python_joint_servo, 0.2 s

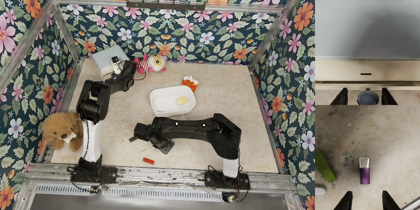R joints 72 109 79 -64 14 111, 142 -9 54, 19 -17 -97, -62 -78 2, 39. L joints -15 121 82 -6 -39 -33, 541 268 92, 69 46 -55, 55 -84 -1, 45. Camera -197 30 944, 54 0 -84, 4 -100 2
right.servo_j([1.257, 1.906, 1.370, -1.116, 0.245, 1.941])
right.gripper.move(0.039)
left.servo_j([-0.262, 2.114, 1.433, -0.108, -0.672, -0.578])
left.gripper.move(0.045)

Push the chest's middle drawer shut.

right.gripper.move(0.038)
left.servo_j([-0.252, 2.141, 1.463, -0.097, -0.664, -0.555])
left.gripper.move(0.046)
